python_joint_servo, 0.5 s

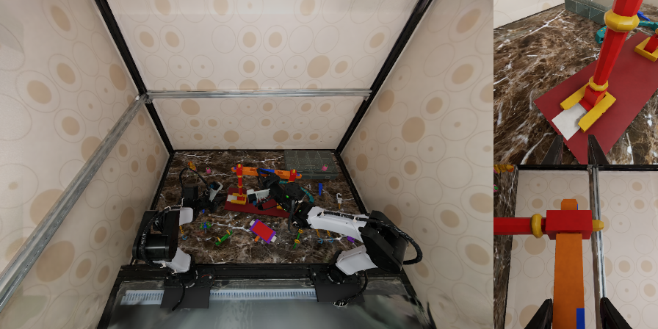R joints 48 85 43 43 11 -91, 336 6 282, 81 59 2, -2 -2 100, 40. L joints 1 88 29 20 45 28, 338 183 91, 53 -71 -45, -79 -61 4, 19. Camera -126 71 897, 65 -2 -76, -2 -100 0
right.servo_j([0.840, 1.479, 0.754, 0.749, 0.188, -1.581])
right.gripper.move(0.040)
left.servo_j([0.016, 1.535, 0.511, 0.341, 0.792, 0.491])
left.gripper.move(0.019)

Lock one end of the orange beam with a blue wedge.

right.servo_j([0.868, 1.346, 0.635, 0.715, 0.220, -1.578])
right.gripper.move(0.041)
left.servo_j([0.004, 1.438, 0.766, -0.378, 0.199, 0.109])
left.gripper.move(0.066)
